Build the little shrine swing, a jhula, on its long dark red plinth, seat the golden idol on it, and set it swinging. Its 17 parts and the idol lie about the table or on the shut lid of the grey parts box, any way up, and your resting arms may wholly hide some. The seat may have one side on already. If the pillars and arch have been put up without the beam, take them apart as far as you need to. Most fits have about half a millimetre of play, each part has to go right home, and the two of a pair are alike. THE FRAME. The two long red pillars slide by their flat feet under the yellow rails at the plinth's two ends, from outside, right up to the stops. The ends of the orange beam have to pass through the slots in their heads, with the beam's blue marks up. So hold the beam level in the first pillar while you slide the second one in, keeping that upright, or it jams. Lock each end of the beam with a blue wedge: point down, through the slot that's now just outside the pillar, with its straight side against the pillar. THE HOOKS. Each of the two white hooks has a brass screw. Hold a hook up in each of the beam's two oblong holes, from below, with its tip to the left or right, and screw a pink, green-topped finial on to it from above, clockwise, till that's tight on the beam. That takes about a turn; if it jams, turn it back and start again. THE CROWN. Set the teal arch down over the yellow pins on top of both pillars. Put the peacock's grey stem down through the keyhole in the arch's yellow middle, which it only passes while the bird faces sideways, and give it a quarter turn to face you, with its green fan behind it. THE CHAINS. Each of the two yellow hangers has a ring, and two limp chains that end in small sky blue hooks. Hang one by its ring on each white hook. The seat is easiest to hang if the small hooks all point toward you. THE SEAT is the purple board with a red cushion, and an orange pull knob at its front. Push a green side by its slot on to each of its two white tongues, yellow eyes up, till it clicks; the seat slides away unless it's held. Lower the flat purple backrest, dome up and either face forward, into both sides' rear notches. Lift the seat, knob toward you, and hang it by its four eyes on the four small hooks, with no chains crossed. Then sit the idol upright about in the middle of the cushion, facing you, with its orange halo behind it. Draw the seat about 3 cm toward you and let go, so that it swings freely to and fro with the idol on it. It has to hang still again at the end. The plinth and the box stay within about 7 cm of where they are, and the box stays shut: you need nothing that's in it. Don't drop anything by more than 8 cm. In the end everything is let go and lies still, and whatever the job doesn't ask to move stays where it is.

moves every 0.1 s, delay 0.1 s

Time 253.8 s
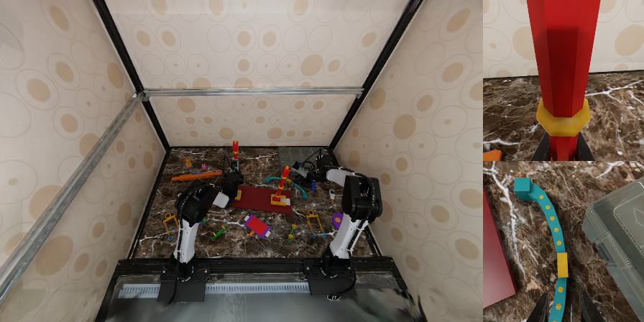C551 R578711389448576538553494585025 L494697403512519597599500488018

hold
L500502499
L500502499
hold
L500502500
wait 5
L500503499
L500505499
L500508499500499500490
L501509499
L501506499
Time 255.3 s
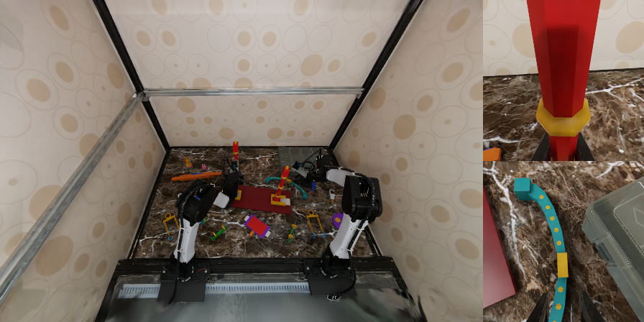C551 R578711389448576538553494585025 L494701402511521597599501488018

L500504499
L500501500
L499503500
L499505499
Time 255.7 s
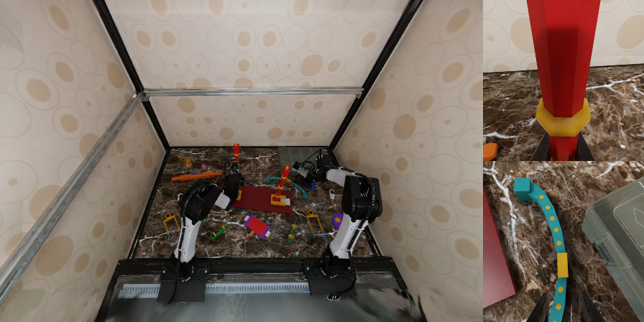C551 R578711389448576538553494585025 L494702402511520597599501488018

L499504499
L499505499
L499506498498500500490
L499507498
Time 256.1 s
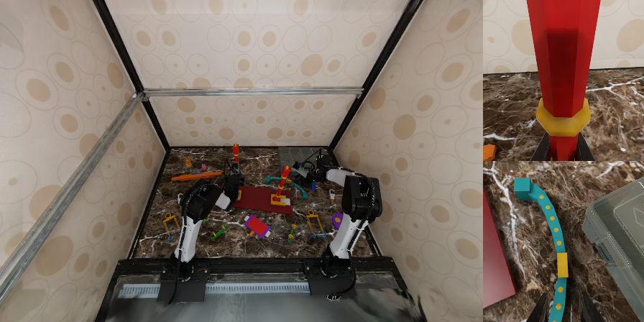C551 R578711389448576538553494585025 L494702403511519598599500489018

L499507498
L499506498
L499506498
L499506498
L499506498
L499506498
L499506498
L500506498
L500500500500500500490
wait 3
L500500500500500500525
L500500500500500500525
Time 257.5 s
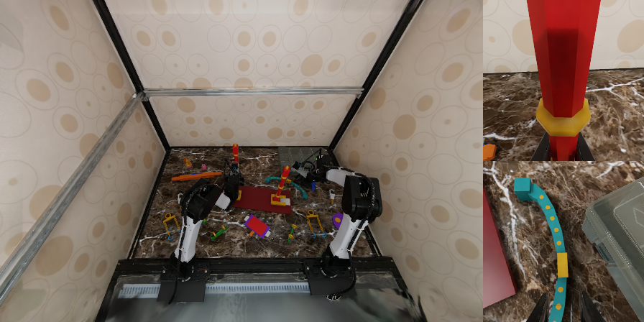C551 R578711389448576538553494585025 L494702403511519598599499489033

L500500500500500500517
hold
L498494497
L496489495502500500500
L496488490
L495486486503499499500
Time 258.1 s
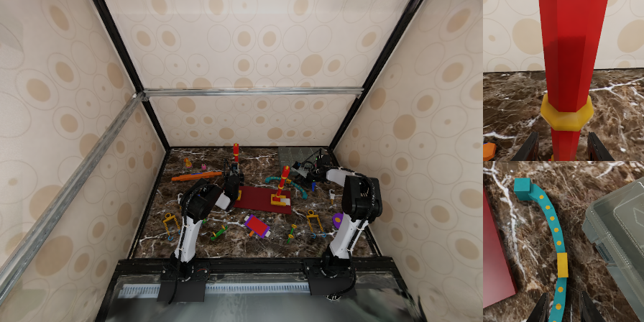C551 R578711389448576538553494585025 L493703401511520597599500489042

L495481478504499499500
L495478474504498498500
L495477477505498498500
L494479481505497497500
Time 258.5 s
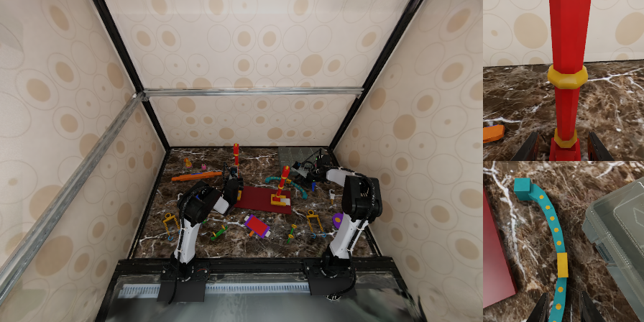C551 R578711389448576538553494585025 L493702394511521597599500488042

L494484484504497498500
L493488484503498498500
L494488486503498499500
L495486488504498498500
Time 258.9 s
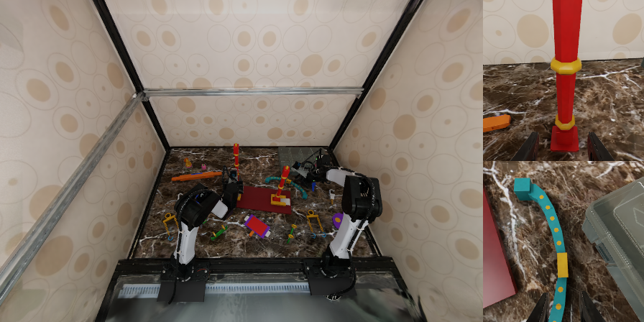C551 R578711389448576538553494585025 L492702389511522597599501489042

L496486489504498498500
L496486490504498498500
L498487492503499498500
L500487494503499498500
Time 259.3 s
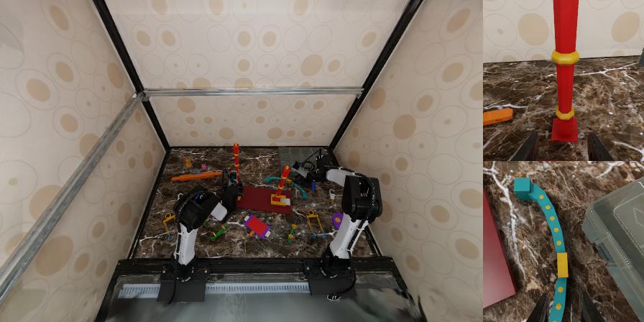C551 R578711389448576538553494585025 L492702386511522597599501488042

L500487496503499498500
L499489496503499498500
L497489497503498499500
L496489498503498499500
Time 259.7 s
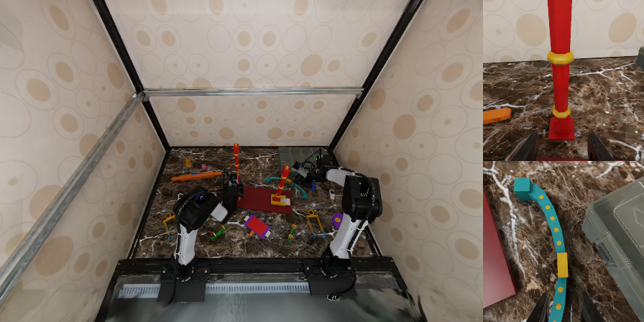C551 R578711389448576538553494585025 L493702386512521597599500488042

L496489498503498499500
L496489498503499499500
L497490498503499499500
L498492499
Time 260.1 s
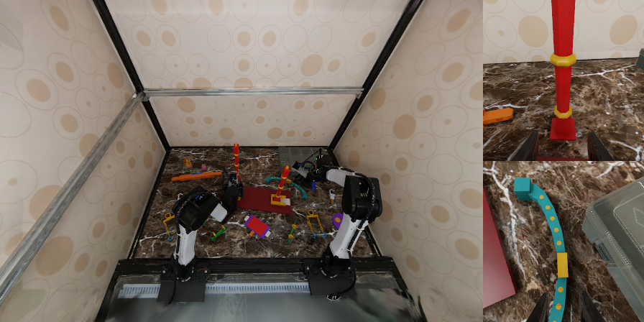C551 R578711389448576538553494585025 L492700385511520597599500489042

L499496500
hold
hold
hold
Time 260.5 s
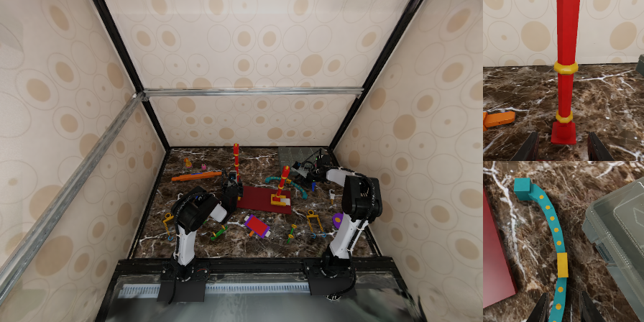C551 R578711389448576538553494585025 L492699385510519598599500489042

L498509496493504509500
L495517492487507517500
L489515483482510525512
L484514476479513530512
L477514468478515532512
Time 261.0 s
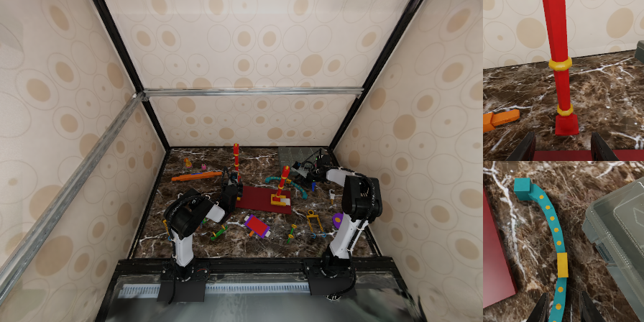C551 R578711389448576538553494585025 L491697382514528595597513482053

L474515463477517532507
L477519469477520532500
L480520478476523532500
L476538492472527533500
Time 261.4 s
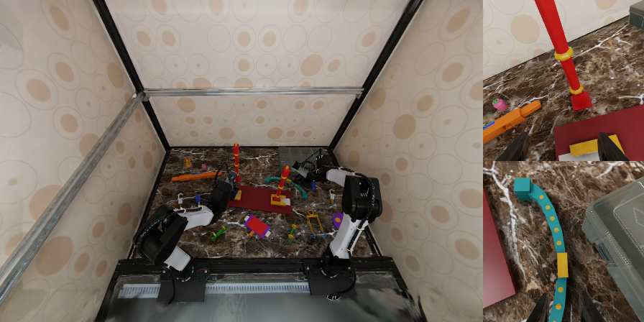C551 R578711389448576538553494585025 L482693374518547586585537462060

L474548502468531534500
L468549504466536528500
L466549499464540523500
L463540489466542513500
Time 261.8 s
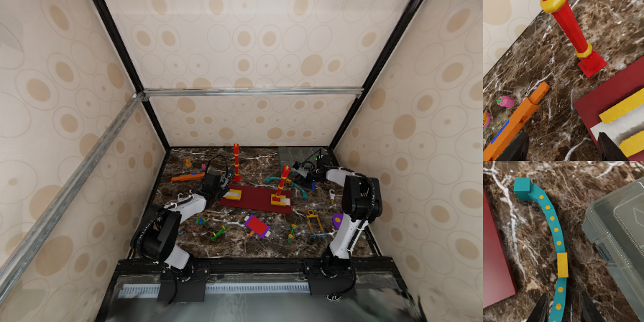C551 R578711389448576538553494585025 L468702381520573565559544433060

L463530483468543505500
L463516478474541495500
L463506475478539487500
L468500482483533481500
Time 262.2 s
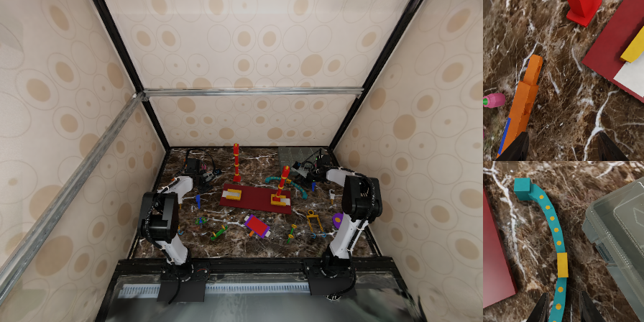C551 R578711389448576538553494585025 L452705383532584544536532412060

L473498492487528478500
L485505509491523477500
L493511521492519477500
L498519527493516478500
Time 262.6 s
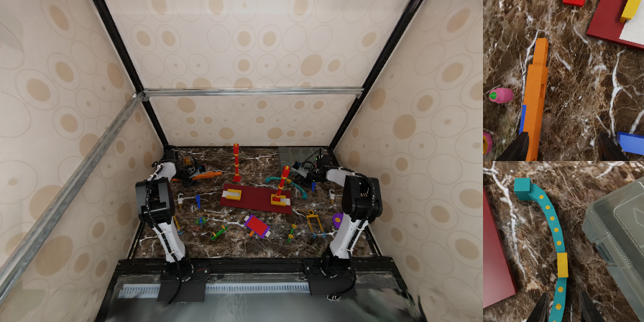C551 R578711389448576538553494585025 L439705393552580531519525405060

L497523529494513478500
L497519521495509481500
L497514516497507485500
L501506503496504488500
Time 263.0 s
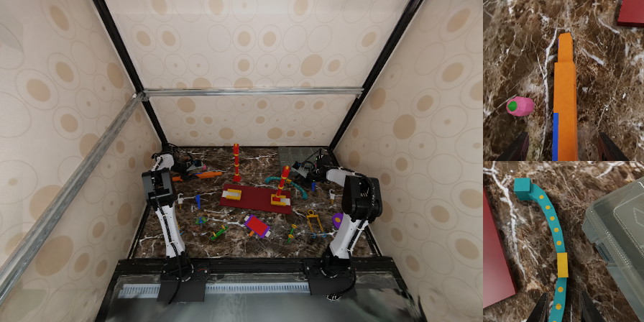C551 R578711389448576538553494585025 L436712405561575527512526404060

L504502497495502490500
L505503490493500490500
L505505488492500490500
L505505488492500490500
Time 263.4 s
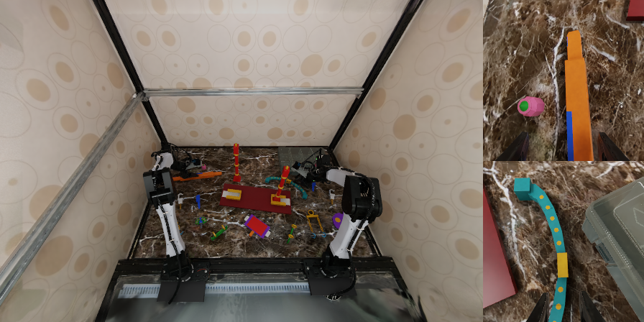C551 R578711389448576538553494585025 L435711407562574528510528405060

L505505488492499490500
L505506489492499490500
L505506489492499490500
L504506490492499491500
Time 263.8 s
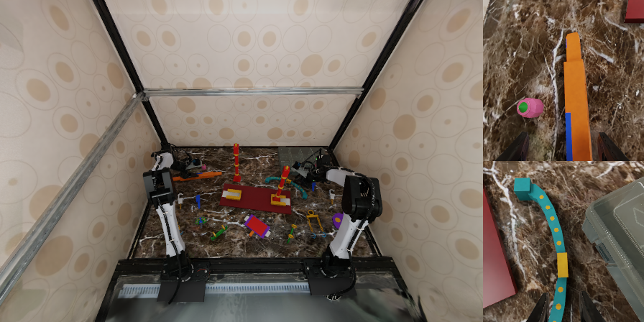C551 R578711389448576538553494585025 L436711406564572527510527404060

L503504491494499493500
L503500494496500496500
L503497496
L502498498
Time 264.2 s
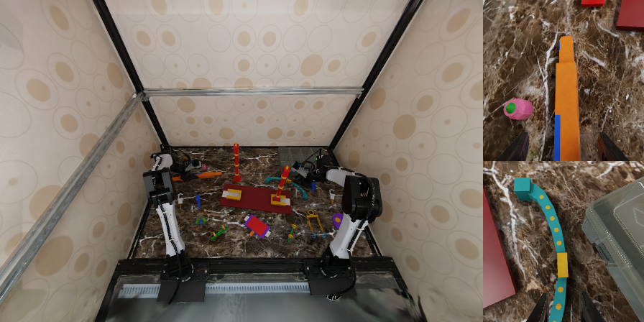C551 R578711389448576538553494585025 L436712404568570524513521403060

hold
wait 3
L505507503
L510514505501499501500
L510514505
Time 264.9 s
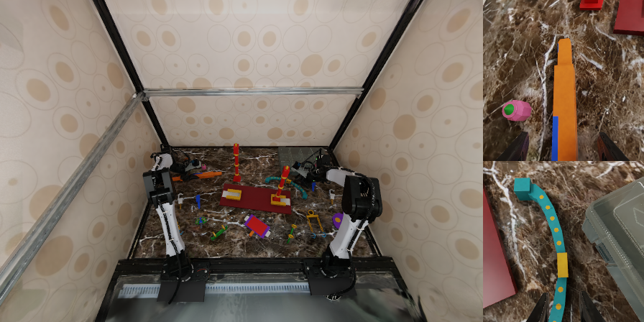C551 R578711389448576538553494585025 L437713405568569525513522403060

L513519503
L514517504
L513518504
L512516504
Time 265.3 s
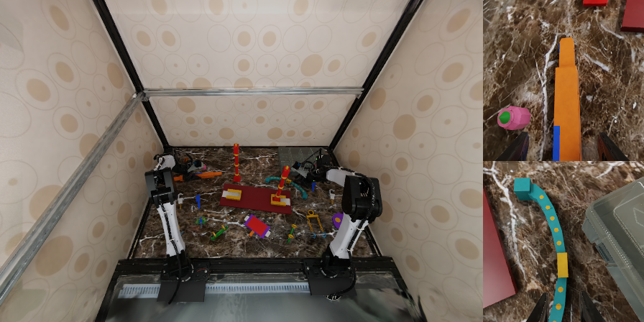C551 R578711389448576538553494585025 L440716406568569525513523403060

L511515504
L510515503498499501500
L509515502
L508516501
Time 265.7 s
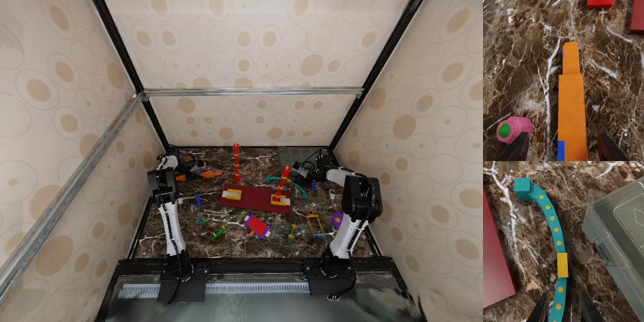C551 R578711389448576538553494585025 L443717408568569526513524404060

L507517500497499501500
L505516498497499501500
L505515496496499501500
L504514495496499501500
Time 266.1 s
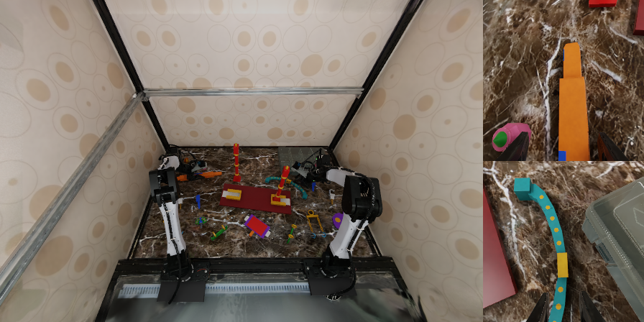C551 R578711389448576538553494585025 L443718408568569526513524404060

L503513496496499501500
L503513496497499501500
L503512496497499501500
L503512496497499501500
L503509497497499502500
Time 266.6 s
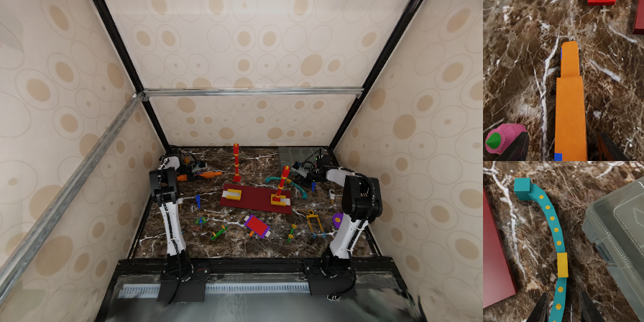C551 R578711389448576538553494585025 L444720407568569525513522403060

L501506499
L499504500
L498503500
L498502499
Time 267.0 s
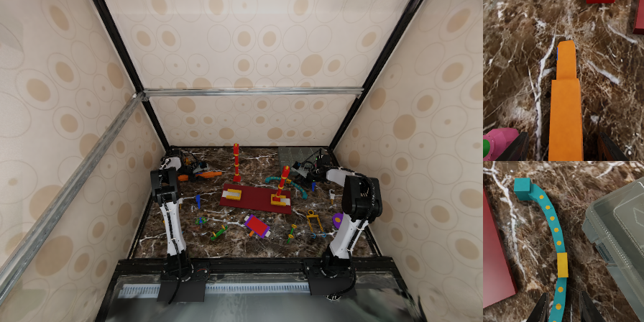C551 R578711389448576538553494585025 L445721407567570524513521403060

L498501499
hold
hold
hold
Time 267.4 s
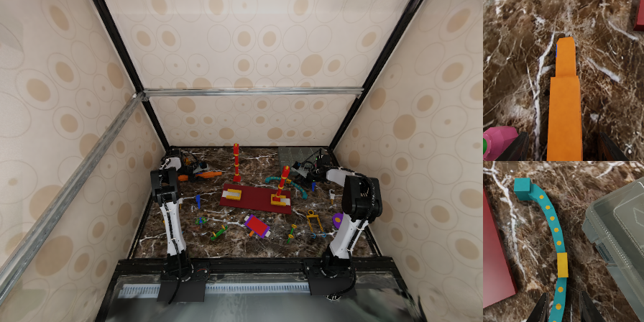C551 R578711389448576538553494585025 L444722407566571524513520403060

L501499500
hold
L502499501500501499500
hold
L501499501
L501498501
L501498501500500499460
L501498501501500499460
L501497501501500499473
L501497502501500499486
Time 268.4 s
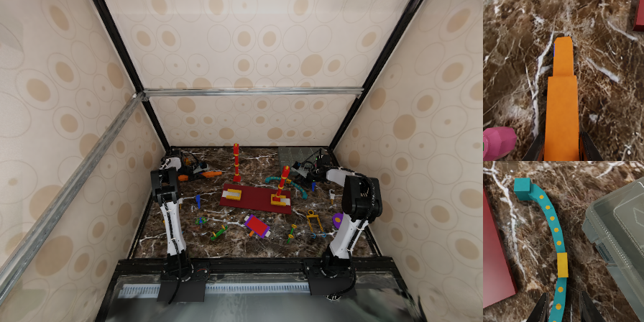C551 R578711389448576538553494585025 L445722407567571524514520403028

L501497502501500500486
L500497502501500500486
L500498502
L500498502
L500498502
L500498502
L500498501
L500498501
L500498501
L500498501
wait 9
L501484500502500500490
L501468500
L498457499505501501490
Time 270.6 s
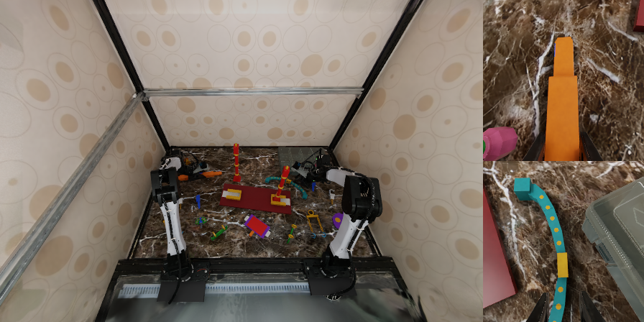C551 R578711389448576538553494585025 L445722407567570524514520403027

L495445498507501501490
L494447488512503503490
L495455479515505504490
L495468463516506505490
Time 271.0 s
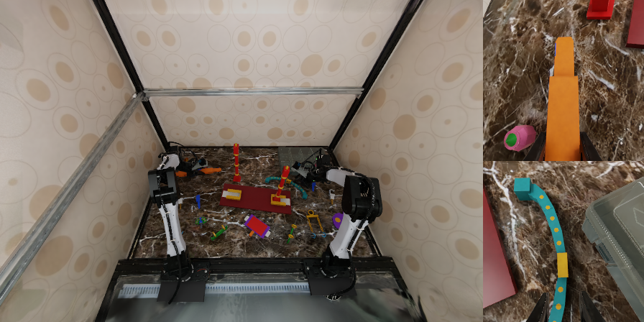C551 R578711389448576538553494585025 L445709405566570528511528405027

L494479456516506506490
L495486450517506506490
L497488449519506507490
L498491449520506509490
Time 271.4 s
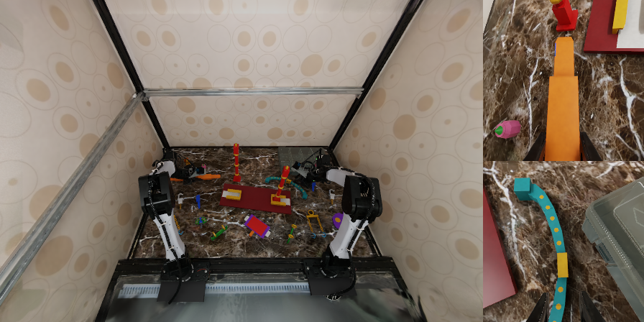C551 R578711389448576538553494585025 L445706387564570532505538408027

L499495451520506510490
L513490463524507512490
L526485474527507514490
L543472487533508515490
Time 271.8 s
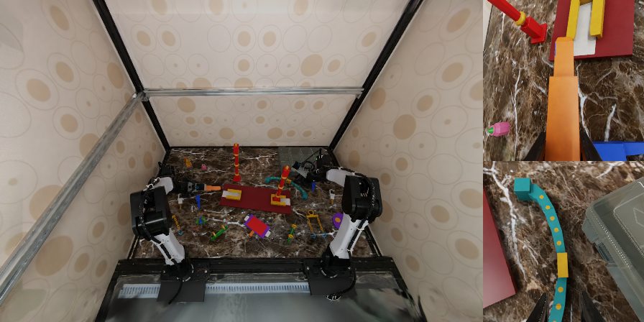C551 R578711389448576538553494585025 L451703369561567542493558419027

L554460496538509515490
L555452497540507510490
L551449494540504505490
L545447487539502499490
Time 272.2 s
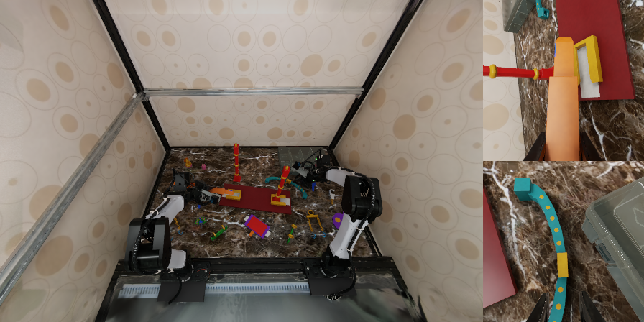C551 R578711389448576538553494585025 L470692363563556554477580444027

L542445482538502495490
L537440477538501489490
L533436473538502485490
L531427488537501483490
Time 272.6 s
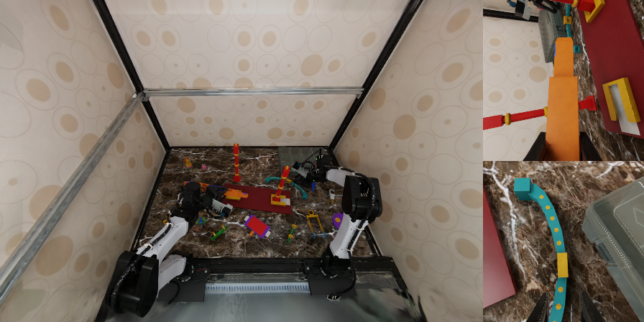C551 R578711389448576538553494585025 L488677350574527561481596481027

L530416504537501481490
L532420530534499483490
L533424545533498484490
L535433552530497485490
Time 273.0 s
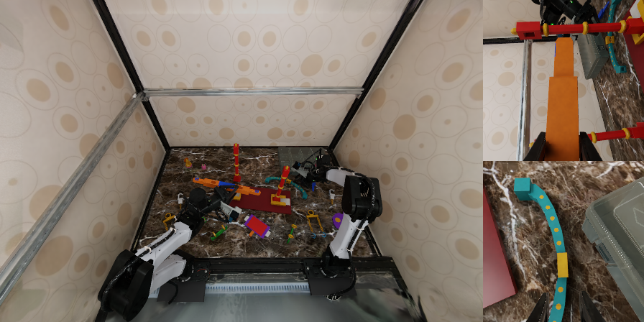C551 R578711389448576538553494585025 L499666354581508559489599500027

L535440550529497484490
L528455535522497487490
L522468525515496490490
L513473512511495492490
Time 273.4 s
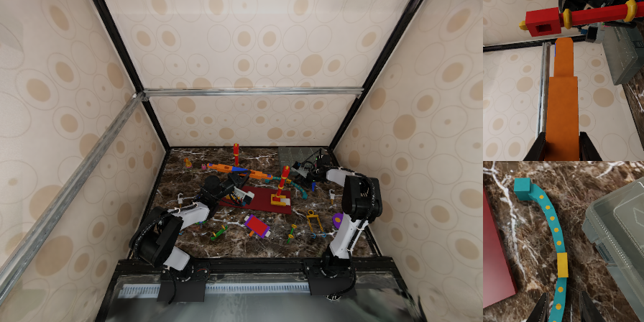C551 R578711389448576538553494585025 L512661367582495557496599513027

L510475507508495493490
L506479504507496494490
L504481504506496495490
L500482506506496495490
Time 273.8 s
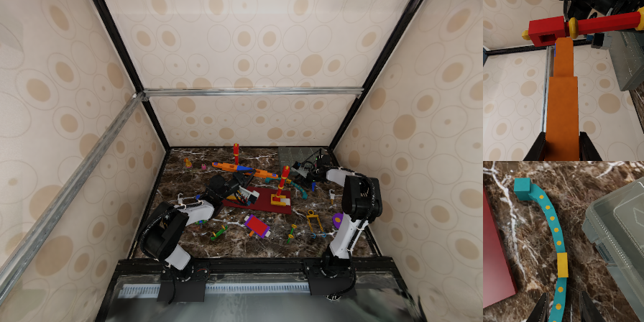C551 R578711389448576538553494585025 L516660366583494555498599515027

L498481507506495495490
L497481508506495495490
L497481507506495495490
L496481507506495495490
L497481507506495495490
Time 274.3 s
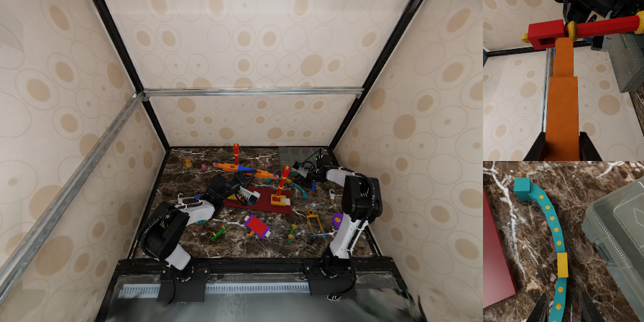C551 R578711389448576538553494585025 L517660366583493555498599515026

L497482506506496495490
L498487504504497496490
L498493502502498498490
L499497501
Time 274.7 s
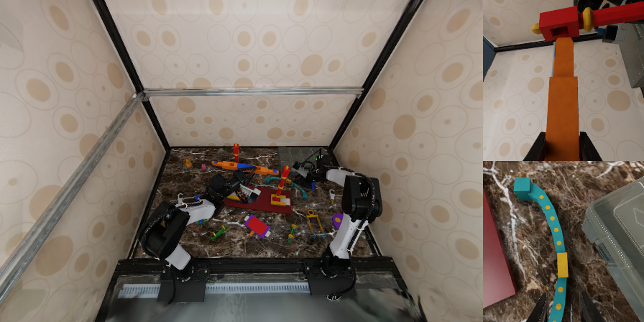C551 R578711389448576538553494585025 L516656368581487558501598520026

hold
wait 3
L501503500497500501490
L501505500495500501490
L502506501492499502490
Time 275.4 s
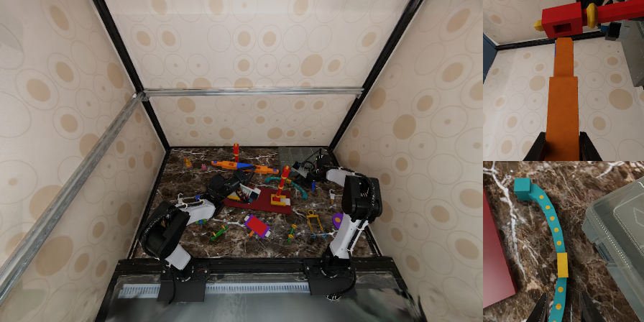C551 R578711389448576538553494585025 L516655368580487558501598520026

L502507501489498502490
L502504500489498502490
L501500499489498501490
L501497499491498501490
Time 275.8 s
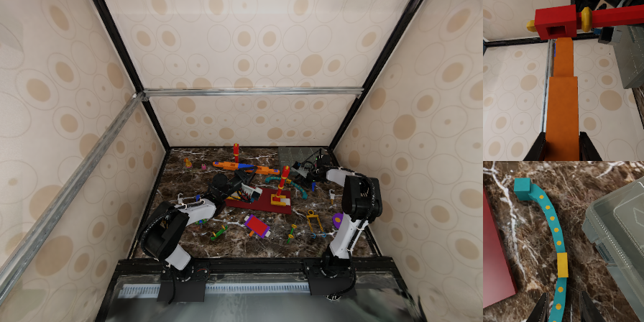C551 R578711389448576538553494585025 L518657368580494560500600510026

L503496499493498500490
L504497498495499500490
L505498497
L503498497
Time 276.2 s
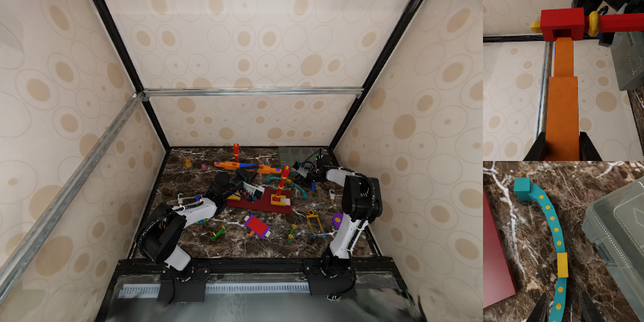C551 R578711389448576538553494585025 L520656368579496561501600506026

L502498498499500501490
L500499498
L499499499
L498500499
